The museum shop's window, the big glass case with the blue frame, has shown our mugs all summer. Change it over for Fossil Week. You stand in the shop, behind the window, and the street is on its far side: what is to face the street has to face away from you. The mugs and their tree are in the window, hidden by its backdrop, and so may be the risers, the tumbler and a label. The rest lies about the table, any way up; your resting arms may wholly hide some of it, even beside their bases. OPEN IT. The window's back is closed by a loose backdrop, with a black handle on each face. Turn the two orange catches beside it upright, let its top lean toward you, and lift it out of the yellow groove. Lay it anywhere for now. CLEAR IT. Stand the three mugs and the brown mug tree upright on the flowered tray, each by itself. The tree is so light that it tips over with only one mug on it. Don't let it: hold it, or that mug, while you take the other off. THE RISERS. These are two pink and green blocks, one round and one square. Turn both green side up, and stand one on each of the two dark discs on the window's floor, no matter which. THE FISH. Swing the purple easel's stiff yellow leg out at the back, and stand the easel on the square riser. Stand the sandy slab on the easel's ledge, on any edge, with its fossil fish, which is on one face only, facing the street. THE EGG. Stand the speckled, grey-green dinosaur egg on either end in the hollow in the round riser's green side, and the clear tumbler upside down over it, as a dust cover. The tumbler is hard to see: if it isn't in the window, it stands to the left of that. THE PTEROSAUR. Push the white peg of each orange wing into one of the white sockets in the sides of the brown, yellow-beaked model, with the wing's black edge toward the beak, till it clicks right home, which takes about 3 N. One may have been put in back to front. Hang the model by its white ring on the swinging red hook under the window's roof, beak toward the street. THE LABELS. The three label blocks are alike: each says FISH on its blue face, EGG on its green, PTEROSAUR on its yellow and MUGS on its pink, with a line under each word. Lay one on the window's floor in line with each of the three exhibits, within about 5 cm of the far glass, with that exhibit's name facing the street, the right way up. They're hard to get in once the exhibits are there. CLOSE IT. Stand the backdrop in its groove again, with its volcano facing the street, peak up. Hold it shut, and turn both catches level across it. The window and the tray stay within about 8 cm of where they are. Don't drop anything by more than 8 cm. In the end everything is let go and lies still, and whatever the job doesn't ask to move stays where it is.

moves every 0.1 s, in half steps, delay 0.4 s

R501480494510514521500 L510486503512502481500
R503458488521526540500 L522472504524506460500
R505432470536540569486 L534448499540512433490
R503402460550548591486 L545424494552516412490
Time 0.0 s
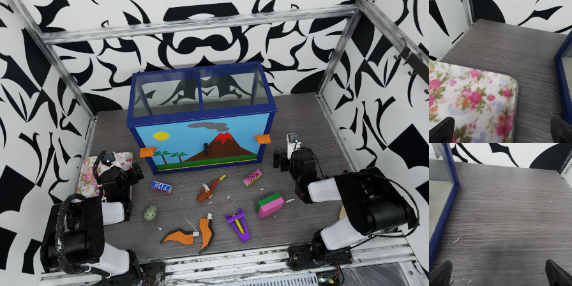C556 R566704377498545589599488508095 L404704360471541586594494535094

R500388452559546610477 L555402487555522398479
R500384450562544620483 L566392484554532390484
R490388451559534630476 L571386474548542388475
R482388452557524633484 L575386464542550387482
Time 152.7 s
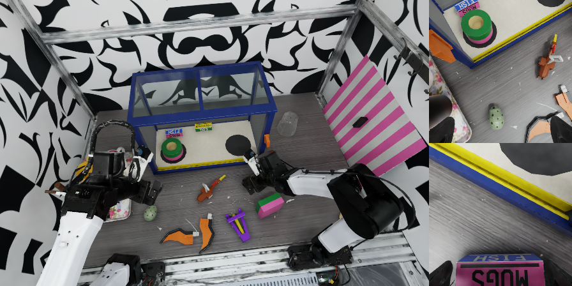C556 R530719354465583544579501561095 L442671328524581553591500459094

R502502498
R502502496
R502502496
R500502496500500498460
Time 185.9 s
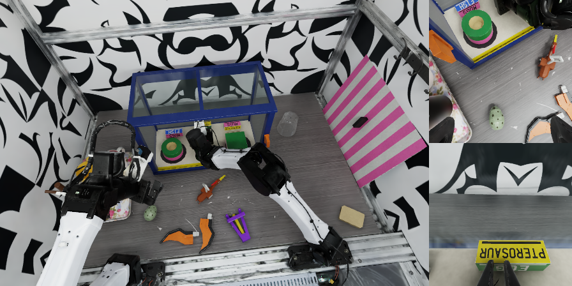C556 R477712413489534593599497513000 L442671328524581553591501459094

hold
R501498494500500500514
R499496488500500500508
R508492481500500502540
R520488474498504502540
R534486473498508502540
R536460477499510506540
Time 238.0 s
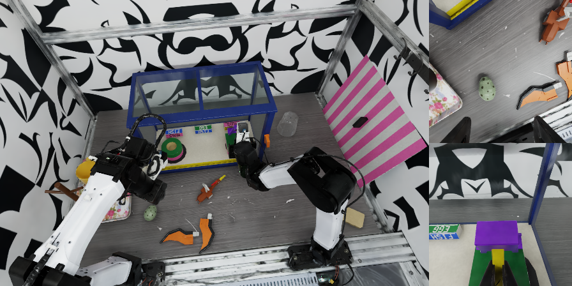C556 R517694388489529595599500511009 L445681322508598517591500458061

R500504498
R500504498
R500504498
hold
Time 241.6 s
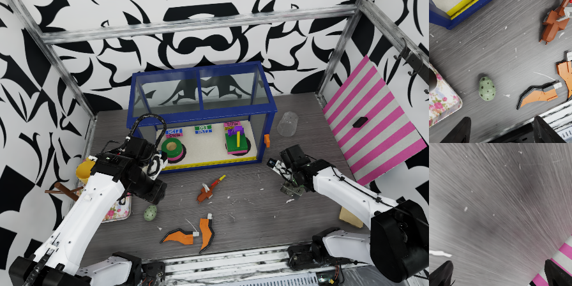C556 R577706341527591531546460579094 L445681322508598517591500458061

R621478400441500505500
R587518421455498506500
R559550441467494507500
R528562460479490506500
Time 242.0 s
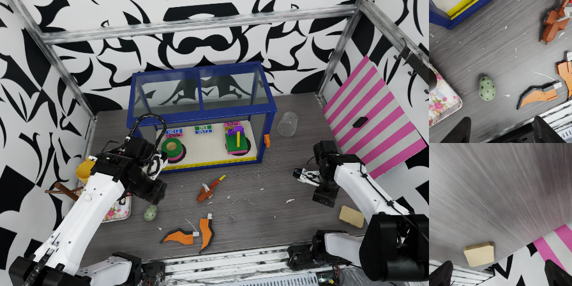C556 R602702328536593501544481588094 L445681322508598517591500458061

R515562467484492505500
R510536481490494503500
R505518490494494501500
R503506492494494501500
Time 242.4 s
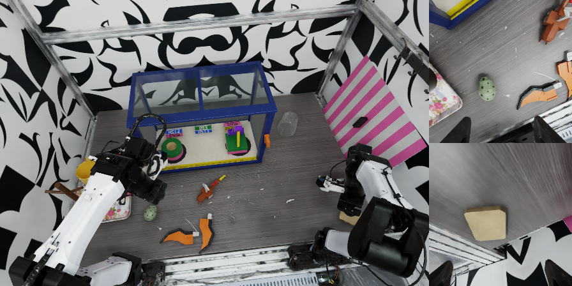C556 R614707318533593484549497587094 L445681322508598517591500458061

R497504486492496501500
R496504482490496503500
R494504479490496503500
R496502482490498503500
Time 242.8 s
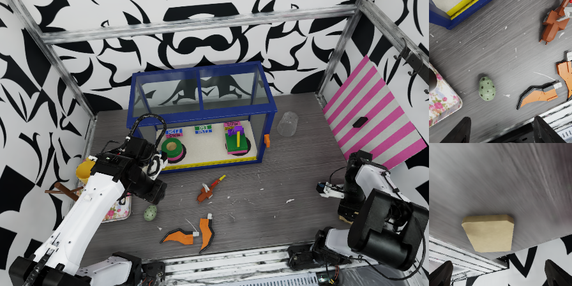C556 R616711317533593485548497588094 L445681322508598517591500458061

R495502484492498503500
R497500488494500501500
R497500492
R499500494
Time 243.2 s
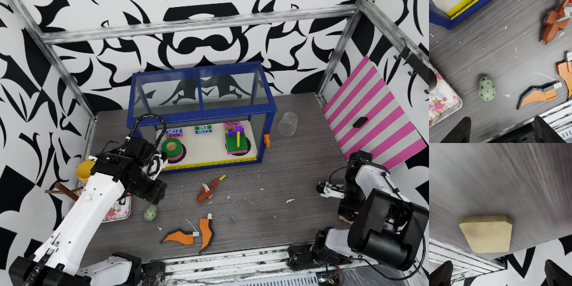C556 R616712317533593484547499588094 L445681322508598517591500458061

hold
hold
hold
hold
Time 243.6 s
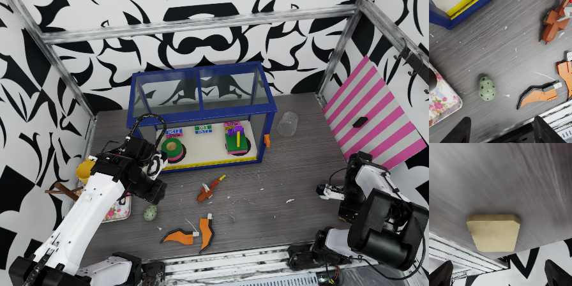C556 R615711315532593482546501589094 L445681322508598517591500458061

R502508500
R506514499
R510528499
R516538501504500496500
R518542504506498495500
R520540504506498495500
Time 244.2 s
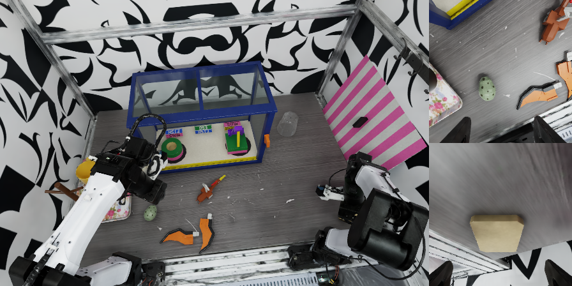C556 R615712314532593480547503588094 L445681322508598517591500458061

R521528512508498495500
R519520516508498495500
R515510517508498495500
R511504515506498495500
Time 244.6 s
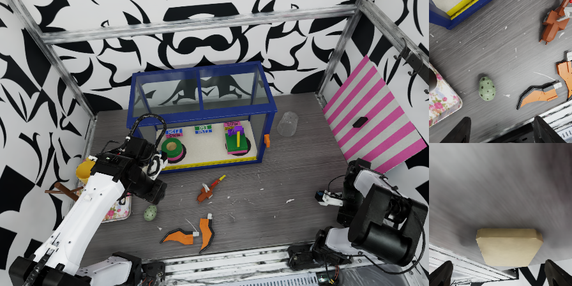C556 R615719310531593478548505588094 L445681322508598517591500458061

R509502513504498496500
R509500511
R507500511
R507500511
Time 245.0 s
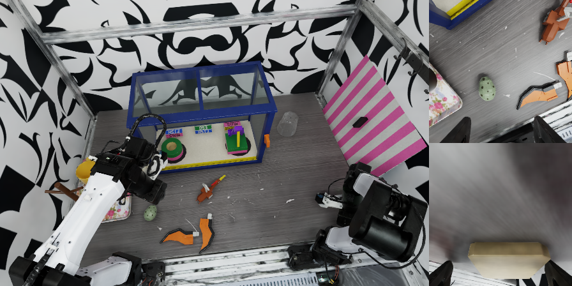C556 R617721311532593480547503588094 L445681322508598517591500458061

R505500508
R505498508
R503498506
R502498504
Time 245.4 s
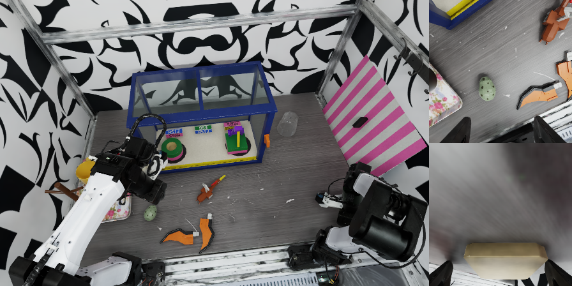C556 R617722311533592480547502588094 L445681322508598517591500458061

R502498502
hold
hold
hold
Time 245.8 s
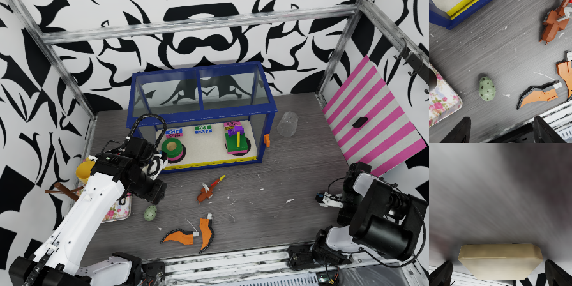C556 R618722312533592481547501588094 L445681322508598517591500458061

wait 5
R502498502502500500460
R500498502502500500460
R500500502502500500460
R500500502500500500460
R500500502500500500460
R500500502500500500460
hold
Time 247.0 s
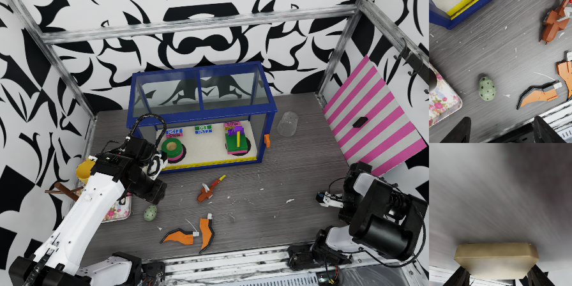C556 R618722312533592481547501588057 L445681322508598517591500458061

R495476494498500502490
R491454487496500504490
R493428487
R495418488496502504490
R484426501503504494490
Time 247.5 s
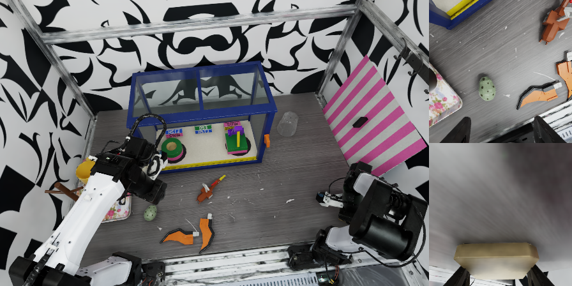C556 R618721312533592481547501588057 L445681322508598517591500458061

R473438512511506487490
R448468542530506477490
R436488569549506470490
R410508589568500476490
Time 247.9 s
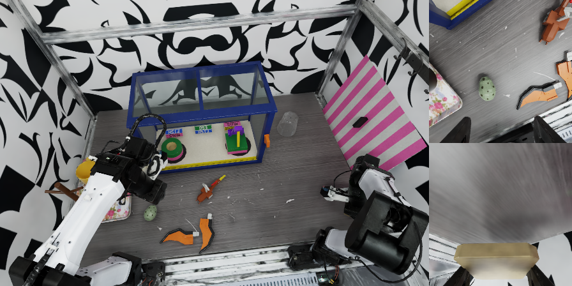C556 R620708315536592485547496588057 L445681322508598517591500458061

R393520597582498483490
R374510606588490500490
R360496612591482514490
R348476607590480528490
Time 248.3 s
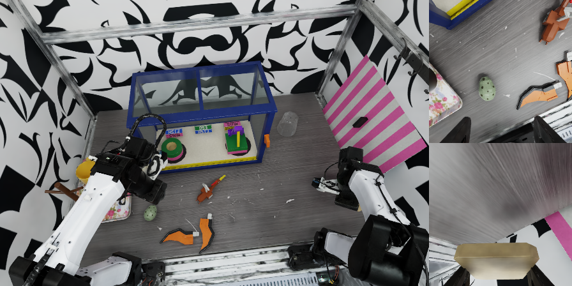C556 R608705325547588506538474589057 L445681322508598517591500458061

R339464602587478540490
R334450590582484551490
R330440582579486563490
R327428569574492575490
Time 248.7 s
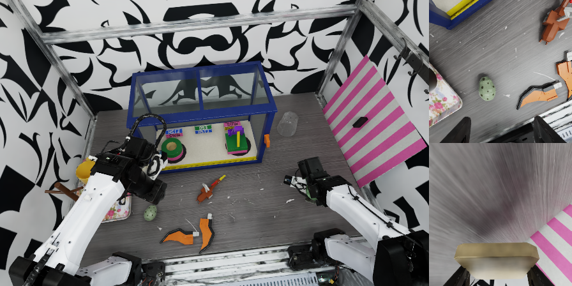C556 R584708338540580546523443579057 L445681322508598517591500458061

R328418559571496586490
R333400556567504602490
R339386552562508614490
R362372562559516626490
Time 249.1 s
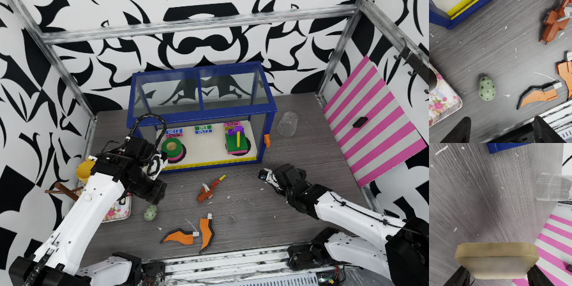C556 R557703349512565575527425561057 L445681322508598517591500458061

R379354572557520633490
R410338589556526639490
R434330595556526641490
R462348589551524629490
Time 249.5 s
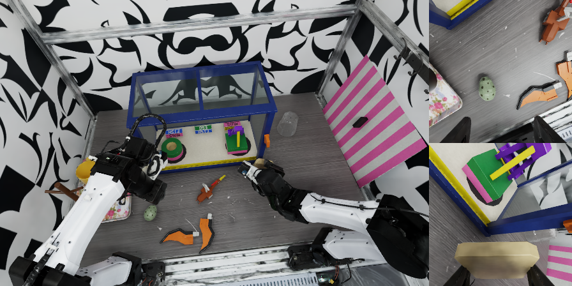C556 R532695355487546588556430544057 L445681322508598517591500458061

R485370579546522614490
R501402558537518586490
R506426541529512565490
R508444521522506544490
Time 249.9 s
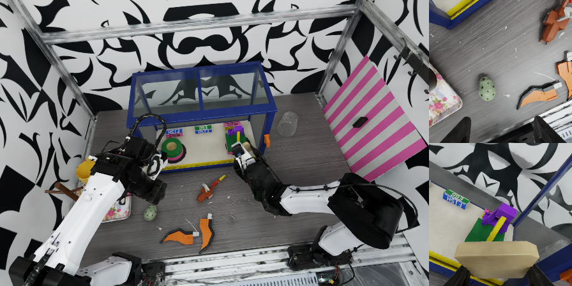C556 R519680369481517597590464524057 L445681322508598517591500458061

R507458511517504532490
R504466504514502523490
R502470502510502519490
R502472502511502517490
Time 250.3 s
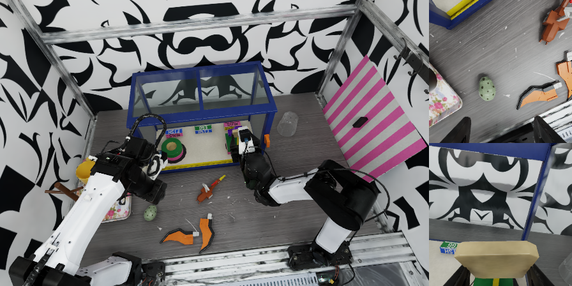C556 R518672377486501599598489514057 L445681322508598517591500458061

R502474502511502517490
R502478502509502513490
R502484500507500511490
R502488500503500506490
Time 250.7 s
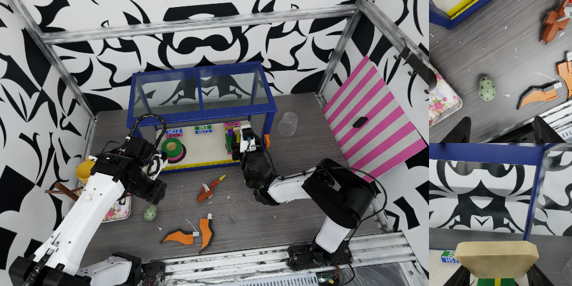C556 R518671377486499599599493514057 L445681322508598517591500458061

R502494500
R500498500
hold
hold
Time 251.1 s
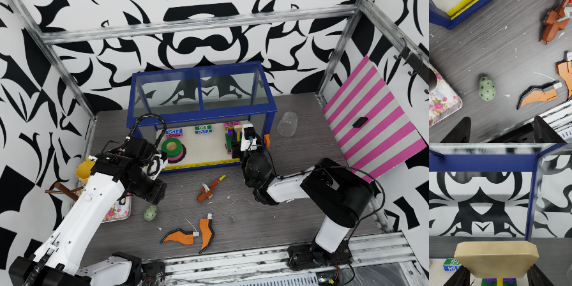C556 R519668377487494599599499513057 L445681322508598517591500458061

R499500508502500498490
R498498518504500498490
R495500534508498499490
R492502545512498499490
R487504553514496497490
R483500555514494497490
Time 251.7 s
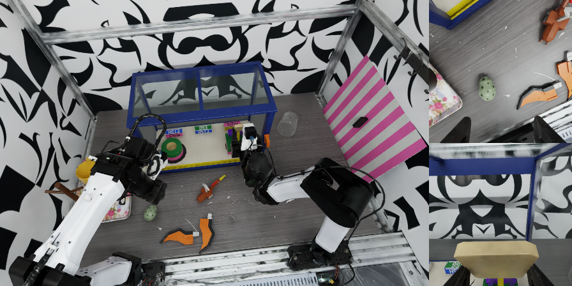C556 R519667378488493599599500512057 L445681322508598517591500458061

R483496555516494497490
R481496555516494497490
R482504551510494495490
R484512547506494495490
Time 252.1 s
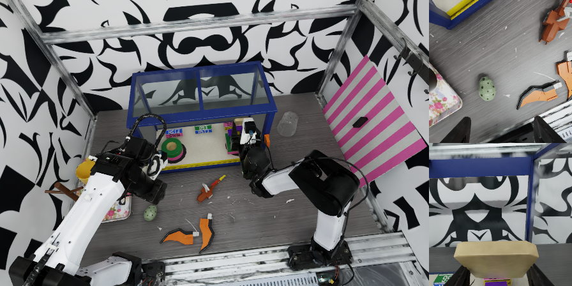C556 R519669388491488599600501510057 L445681322508598517591500458061

R485530535493494493490
R486548527481494490490
R485568507463492489490
R487582491451492488490
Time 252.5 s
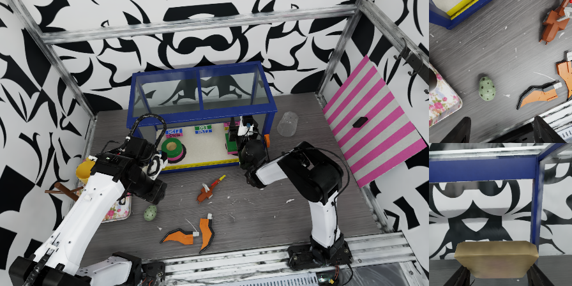C556 R518669397491482598600501509057 L445681322508598517591500458061

R490570479451492490490
R495550469456494494490
R497548468466494495490
R495560465472494494490
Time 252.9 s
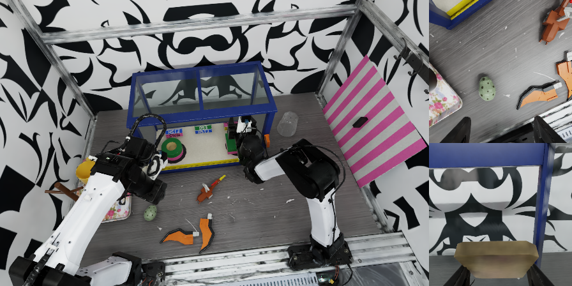C556 R517676400490494599599499510057 L445681322508598517591500458061

R495564467480494494490
R494552471486496495490
R494532479492496497490
R491524483494496497490
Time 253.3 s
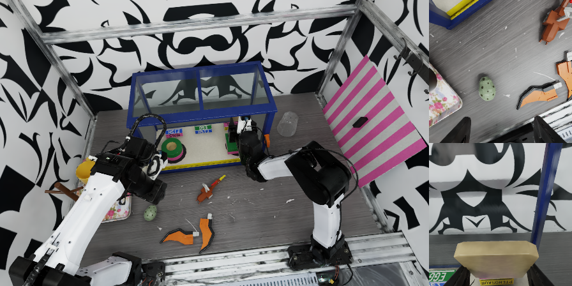C556 R518681398489509599599500511057 L445681322508598517591500458061

R493524485494496495490
R495522486494496495490
R495524486494496495490
R493524485494496495490
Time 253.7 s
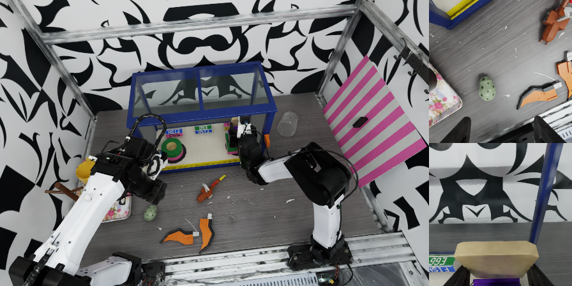C556 R518684397489513599599501511057 L445681322508598517591500458061

R495518488494496495490
R495512494
R498508496
R500504498
hold
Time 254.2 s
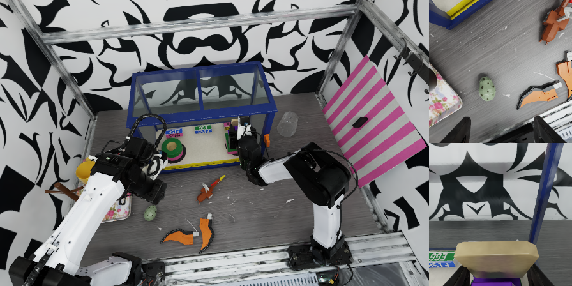C556 R517686395488514598599500512057 L445681322508598517591500458061

hold
hold
hold
hold
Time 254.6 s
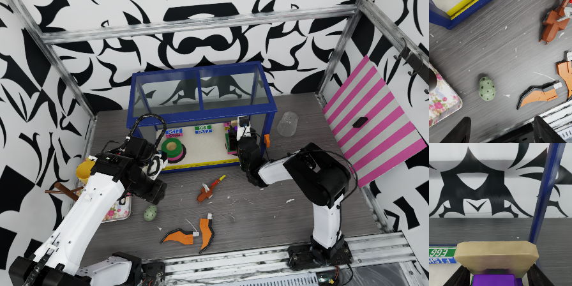C556 R517687395488516598599499512057 L445681322508598517591500458061

hold
R500496500
R500496500
R500496500
R502502502
R504508502
R504518502500502502490
R506526503
R506530503
R504532502500500504490
R504524504
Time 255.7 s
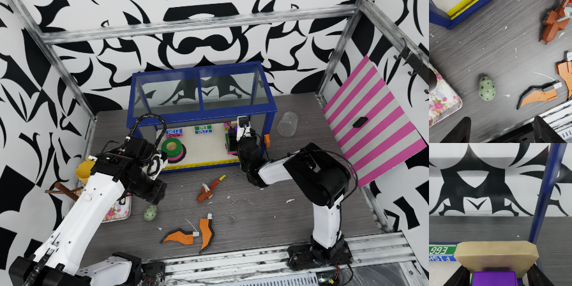C556 R517688394488516598599498513057 L445681322508598517591500458061

R503518508
R501514510504502502490
R501514510
R501512510
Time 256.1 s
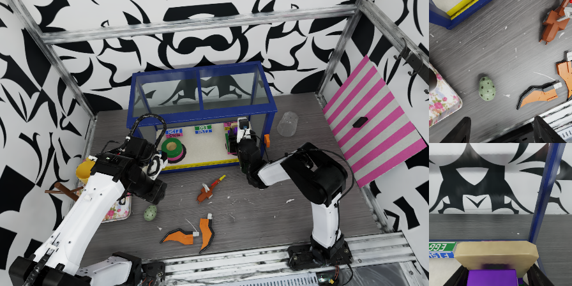C556 R518691394487517598599499513057 L445681322508598517591500458061

R503506510
R501506508
R501508508
R501508508
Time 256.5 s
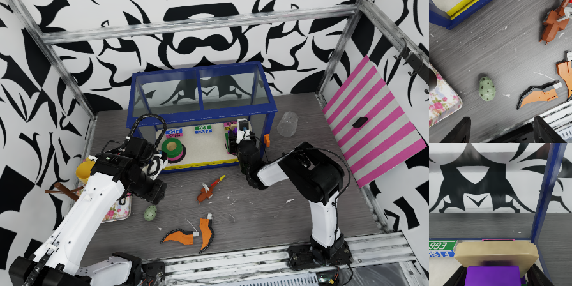C556 R517692394487516598599500513057 L445681322508598517591500458061

R501506508
R501506506
R502506504
R502506502
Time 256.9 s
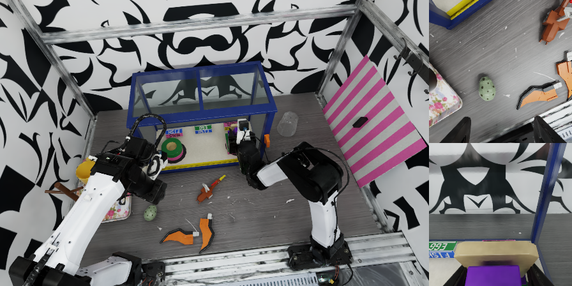C556 R517692395487514598599500513057 L445681322508598517591500458061

R502506502
R502506502
R502506500
R502506500
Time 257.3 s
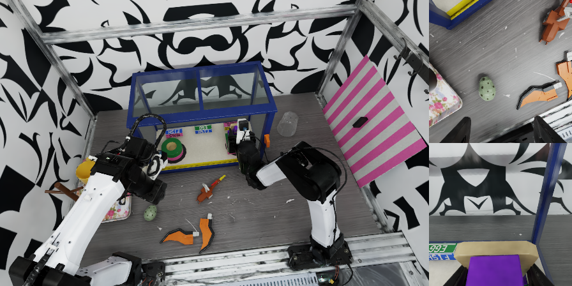C556 R517692395487514598599501513057 L445681322508598517591500458061

R502506500
R502506500
R502506500
R502506500
R502506498498500500532 L490520499487492509500
R502506498498500500532 L480538496472484518500
R504502472500500500526 L468570499451474532508
R503490446 L458588500438468543508
R507482416506502505500 L455590506438470547505
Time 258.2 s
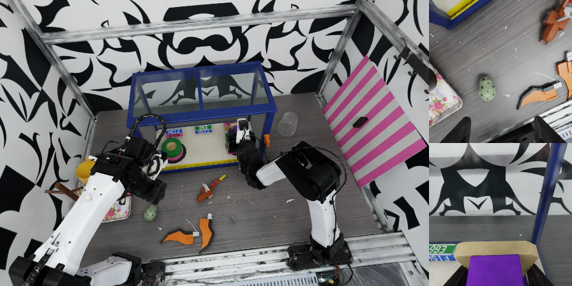C556 R517692395487514598599501513061 L445681322508598516591500459061

R512462403509506509500 L457582506442472545500
R508442388513502513500 L462564499459480537500
R497434377515494517500 L467554489471486528500
R484452378509470513500 L472542475482492519500
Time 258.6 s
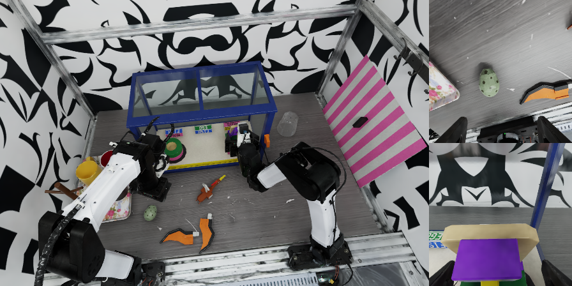C556 R518699389487521597599496515088 L442695323490598484595505470069

R476472385501448508500 L475540470491496511500
R513486423499454506500 L480530472493498507500
R541490449498464504500 L486518481495500506500
R596488482501490506506 L491504493
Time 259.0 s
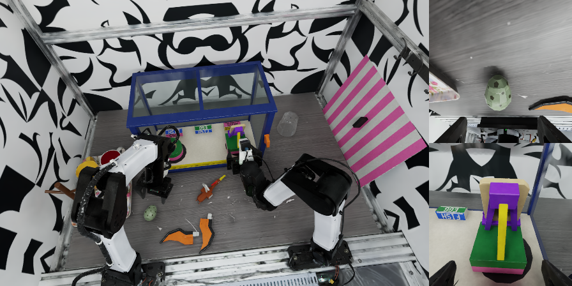C556 R518697369481522596598494521088 L438706325479592467596513476069

R633484499503506506506 L491502491495500506500
R655476519507520507505 L491500487495500506500
R657466536509528507500 L491500487494500505500
R646454553513526509500 L491500487494500505500
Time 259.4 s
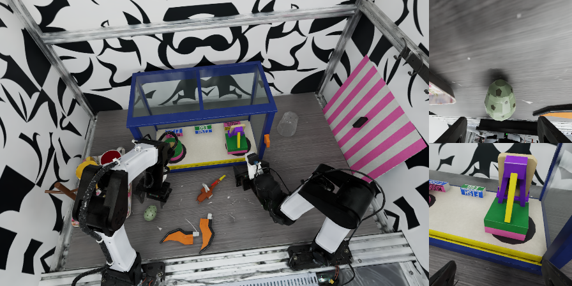C556 R527701360467530590593494536090 L436710323478591466596514477069

R637452562513524509500 L493500487494500503500
R620460571511516507500 L495500488494500503500
R601458583514510505500 L497500488
R549486585512500503500 L499500492
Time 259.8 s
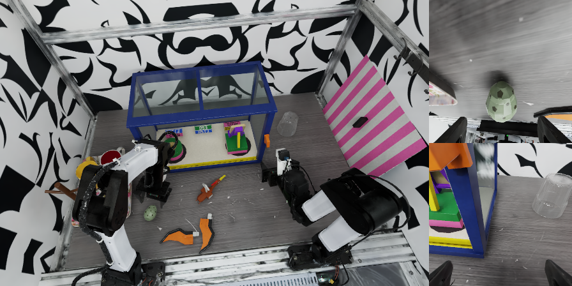C556 R558701366488531594599496514095 L436710323477591466596515477069

R503516581510492501500 L500500496
R473542582510488499500
R472542590514490499500
R476516592518494500500
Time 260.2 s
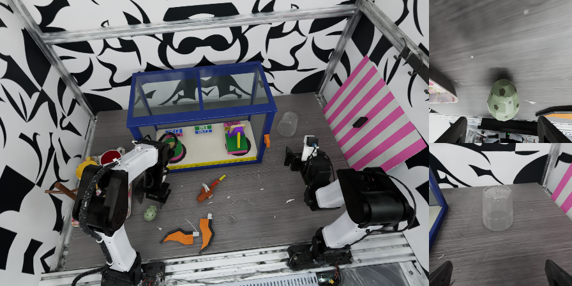C556 R581699379503529596600499497095 L435710322476590464596516477069

R480494587520494500500
R481474575520496500500
R484474565518496500500
R485476539514496499500
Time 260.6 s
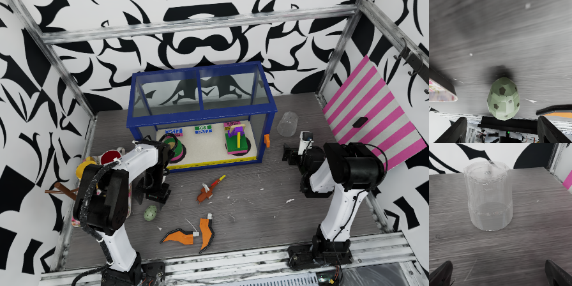C556 R580716392500536593600500500095 L435710321476590463596516477069

R484480519510496499500
R484484505506496499500
R484482503506496499500
R484482505506496499500
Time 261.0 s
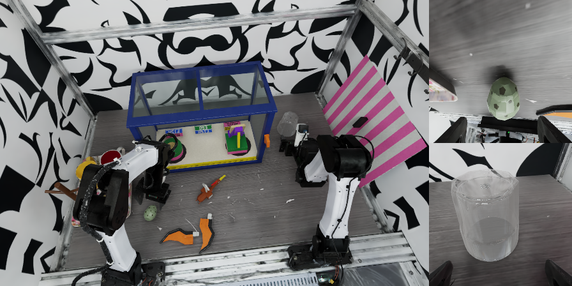C556 R580715403499530595600500501095 L435710321476590463596516477069

R484480505508496499500
R488480505508496499500
R494480503508498501500
R498482504508500501500
